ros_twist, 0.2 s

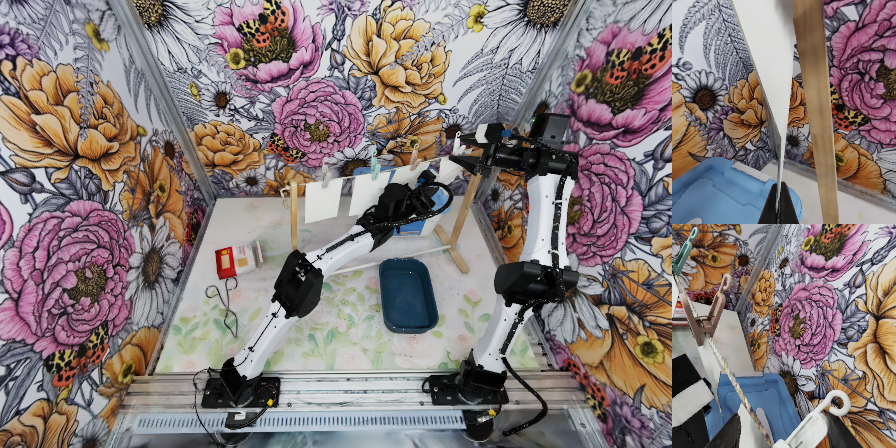R 449 -258 461, 49 86 -14, 77 -35 53, 51. L 457 -242 314, 56 -83 5, -82 -56 -13, 1. Camera -156 55 882, 65 -1 -76, -1 -100 0

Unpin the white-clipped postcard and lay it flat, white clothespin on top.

right_twist: {linear: {x: 0.000, y: -0.003, z: 0.005}, angular: {x: -0.02, y: -0.03, z: 0.00}}
right_gripper: {position: 0.012}
left_twist: {linear: {x: 0.000, y: 0.000, z: 0.000}, angular: {x: 0.00, y: 0.00, z: 0.00}}
left_gripper: {position: 0.000}
